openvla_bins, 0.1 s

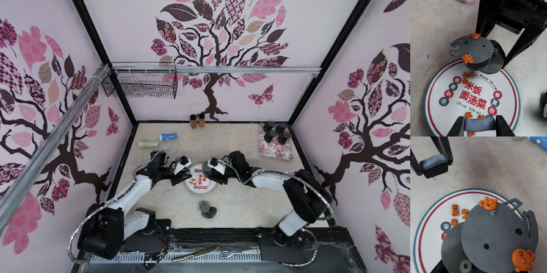R 35 194 876, -81 16 57, 27 -76 60, 55. L -85 188 837, 80 15 58, 33 69 -64, 29. Camera 903, 1 -63 -78

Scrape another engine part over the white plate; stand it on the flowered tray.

125 128 130 130 127 129 39 128 128 128 128 128 128 0
